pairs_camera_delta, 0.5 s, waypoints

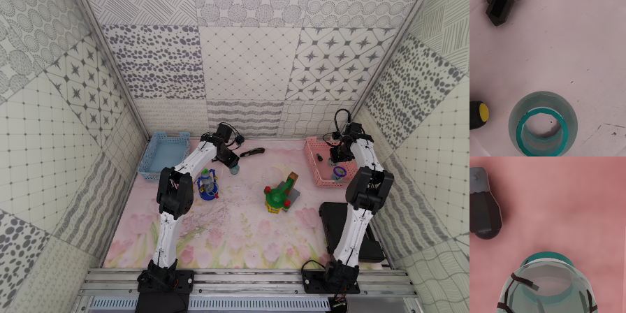R 517 13 1019, 11 32 94, 99 -11 -8, 34. L -14 21 978, 33 30 90, 70 56 -44, 53. Camera 886, 1 -63 -77

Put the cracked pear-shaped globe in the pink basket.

R: position x=-1 y=+7 z=+12 rotation rx=-0.6 ry=-0.7 rz=+0.5 grip=-5 | L: position x=+0 y=+0 z=+0 rotation rx=-0.1 ry=-0.3 rz=+0.0 grip=+1
